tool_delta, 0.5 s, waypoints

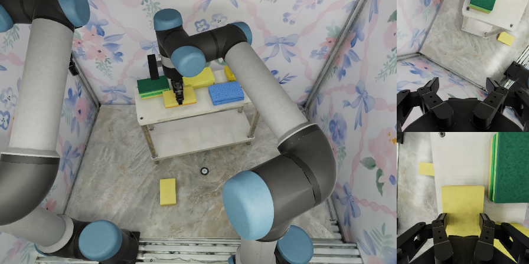R -85 639 606, 1 100 1, -21 0 98, 52. L -417 507 620, 0 100 0, 50 0 -87, 85. Camera 1034, -2 82 57, 100 2 0

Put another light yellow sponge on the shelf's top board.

R499501516500499501490 L500500500500500500499
